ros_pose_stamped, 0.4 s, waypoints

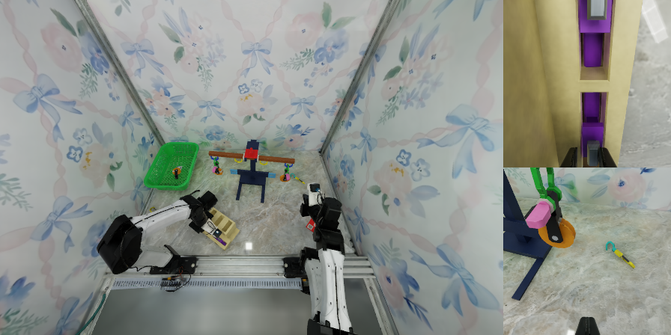R 248 -299 224, 89 15 -42, 17 -99 0, 0. L 168 183 53, -1 1 -100, -83 56 1, 18. Camera -121 -56 898, 63 0 -78, 0 -100 0
right_pose: {position: {x: 0.2484, y: -0.2994, z: 0.2238}, orientation: {x: -0.840, y: -0.071, z: -0.536, w: 0.043}}
right_gripper: {position: 0.0000}
left_pose: {position: {x: 0.1682, y: 0.1833, z: 0.0525}, orientation: {x: 0.467, y: -0.884, z: -0.005, w: 0.001}}
left_gripper: {position: 0.0178}

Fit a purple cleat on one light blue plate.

right_pose: {position: {x: 0.2483, y: -0.2994, z: 0.2235}, orientation: {x: -0.840, y: -0.071, z: -0.535, w: 0.044}}
left_pose: {position: {x: 0.1657, y: 0.1848, z: 0.0472}, orientation: {x: 0.469, y: -0.883, z: -0.003, w: 0.008}}
left_gripper: {position: 0.0194}
